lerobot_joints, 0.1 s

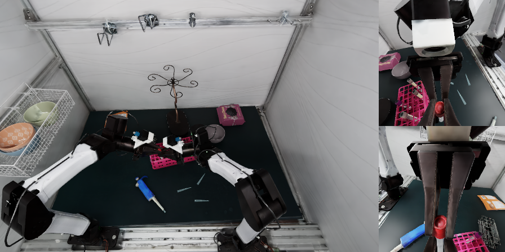R joints 31 93 58 14 -63 -26, 275 36 229, -10 98 -17, 98 12 13, 10. L joints -22 81 67 -30 57 48, 271 44 259, 4 -93 -36, -99 1 -14, 13. Camera -112 -110 876, 64 5 -77, 6 -100 -1
{"right_j1.pos": 30.7, "right_j2.pos": 93.2, "right_j3.pos": 58.0, "right_j4.pos": 14.4, "right_j5.pos": -62.7, "right_j6.pos": -26.3, "right_grip.pos": 11, "left_j1.pos": -22.0, "left_j2.pos": 81.0, "left_j3.pos": 66.5, "left_j4.pos": -29.5, "left_j5.pos": 57.4, "left_j6.pos": 47.9, "left_grip.pos": 14}

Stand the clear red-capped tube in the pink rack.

{"right_j1.pos": 31.3, "right_j2.pos": 96.3, "right_j3.pos": 53.7, "right_j4.pos": 6.9, "right_j5.pos": -57.7, "right_j6.pos": -25.9, "right_grip.pos": 0, "left_j1.pos": -22.6, "left_j2.pos": 77.9, "left_j3.pos": 69.5, "left_j4.pos": -23.9, "left_j5.pos": 65.1, "left_j6.pos": 48.8, "left_grip.pos": 0}
